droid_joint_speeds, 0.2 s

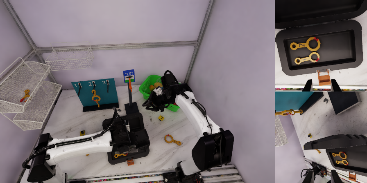R joints 8 84 83 -62 -40 40, 309 -140 253, 23 68 -70, -26 -65 -72, 24. L joints -77 103 92 -74 -22 -77, 142 -26 154, 37 0 -93, 0 -100 0, 22. Camera -126 -65 822, 69 -5 -72, -8 -100 -1

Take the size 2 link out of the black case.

[0.00, 0.00, 0.00, 0.00, 0.00, 0.00, 0.74, -0.19, 0.06, -0.08, 0.04, -0.10, -0.27, 0.76]
